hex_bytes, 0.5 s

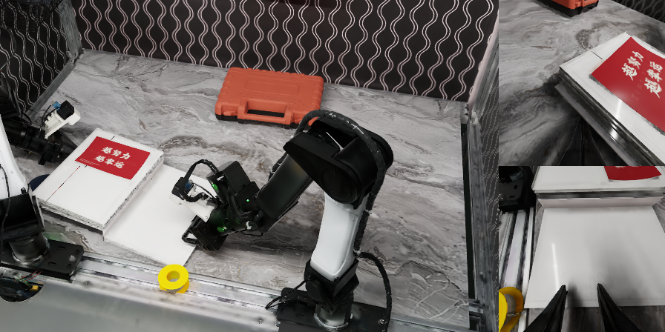R -121 906 743, -67 68 30, 41 1 91, 42. L -411 914 985, 81 57 14, 30 -20 -93, 0. Camera 938, 0 70 72, 100 0 0

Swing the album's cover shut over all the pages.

79780584D80780280E8F1800800800800800800FFF
